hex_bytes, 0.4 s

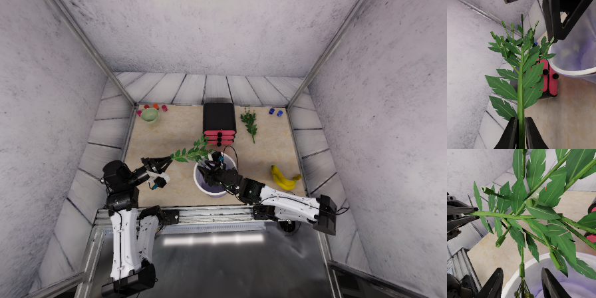R -50 644 202, -77 29 56, 63 38 68, 41. L -199 614 214, 77 16 62, 20 86 -47, 7. Camera 900, 6 91 41, 100 -6 0

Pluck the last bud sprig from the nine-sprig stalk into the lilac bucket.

80080080080380380AEAB8037FD800800800800FFF
